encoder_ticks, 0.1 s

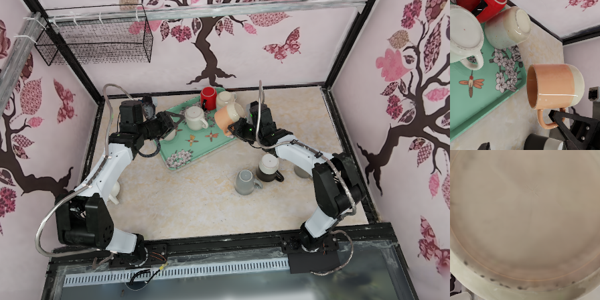R joints 25 96 62 -1 -18 52, 410 -65 165, 58 60 -55, -4 -66 -75, 14. L joints -10 87 67 -15 35 -44, 409 134 236, 57 -67 -48, -4 -61 79, 45. Camera -130 -11 956, 49 -2 -87, -7 -100 -2
2330,3135,2748,2033,1843,2641,14,1931,3036,2806,1881,2445,1549,45

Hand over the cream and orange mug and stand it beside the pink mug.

2329,3086,2718,2128,1784,2706,0,1933,3019,2763,2012,2512,1445,46
